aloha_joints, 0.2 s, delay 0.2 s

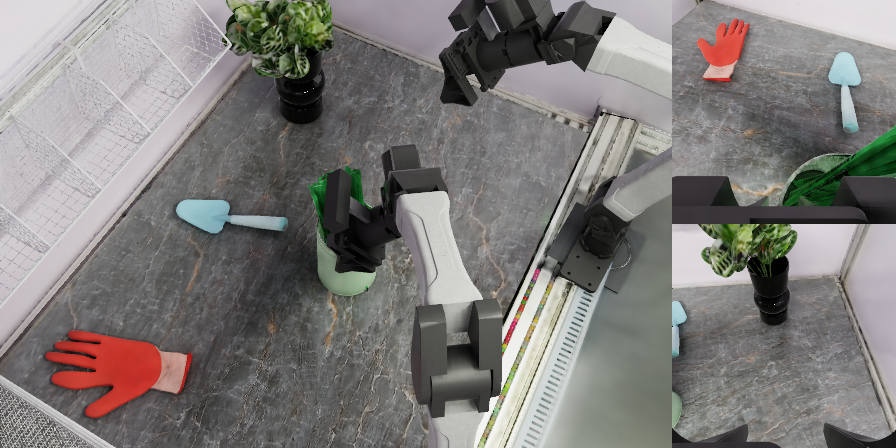R joints 1 72 73 -43 0 1, 335 -298 229, 74 1 -67, 1 -100 -1, 73. L joints -50 118 104 -67 -46 -75, 340 45 123, 61 38 -69, 50 -87 -4, 29. Camera 73 480 1094, 28 -43 -86, -83 -56 1
[-0.867, 2.058, 1.808, -1.174, -0.799, -1.311, 0.39, 0.016, 1.263, 1.272, -0.749, 0.005, 0.012, 0.98]

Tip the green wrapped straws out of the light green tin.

[-0.851, 2.039, 1.781, -1.141, -0.799, -1.293, 0.41, 0.016, 1.263, 1.272, -0.749, 0.005, 0.012, 0.98]
